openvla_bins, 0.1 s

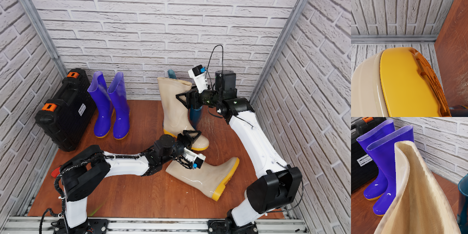R 36 -94 722, -76 -22 61, 64 -43 64, 71. L 94 94 790, 82 -34 47, -10 71 69, 71. Camera 868, 4 -64 -77

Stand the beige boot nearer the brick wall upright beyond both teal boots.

128 128 128 129 128 128 77 128 128 128 128 128 128 84
